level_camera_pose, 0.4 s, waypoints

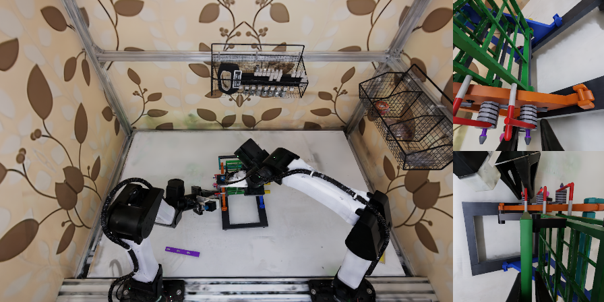R 59 708 427, -27 91 30, -6 -33 94, 12. L -47 839 456, 84 35 41, 6 70 -71, 22. Camera 898, 0 77 63, 100 0 0
R515677357473591530494467594012 L488710364584535541506570429022

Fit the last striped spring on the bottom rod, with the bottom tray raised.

R516677352472588538494459591011
